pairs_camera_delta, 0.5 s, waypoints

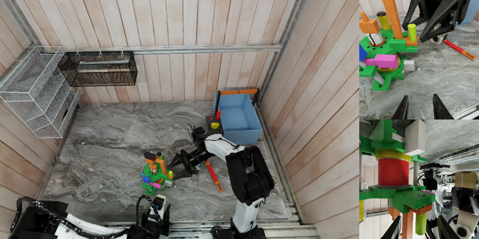R -27 218 809, -83 55 9, 41 71 -57, 50. L -59 332 750, 29 -41 87, 95 22 -22, 32. Camera 903, -3 -63 -78

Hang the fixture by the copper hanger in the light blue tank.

R: position x=+1 y=-1 z=-4 rotation rx=-0.2 ry=+0.1 rz=+0.0 grip=+1 | L: position x=+0 y=+0 z=+0 rotation rx=+0.0 ry=+0.0 rz=-0.1 grip=+1
